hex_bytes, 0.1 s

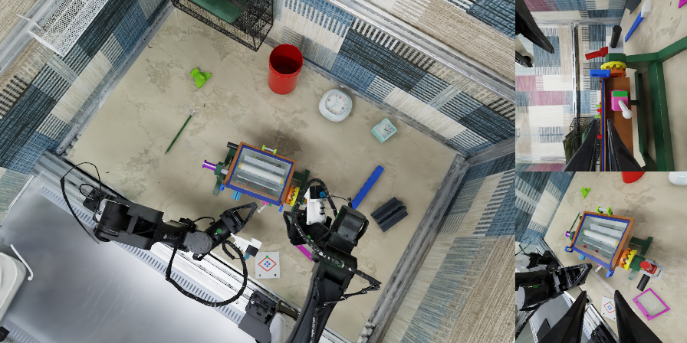R 95 951 64, -44 73 52, 88 46 11, 39. L -13 1056 92, 80 -1 60, 0 100 1, 13. Camera 1189, 0 98 18, 100 0 0

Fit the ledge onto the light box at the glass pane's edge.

8598778167AE7D084C86B81B7A17DB80180A7E0DD4
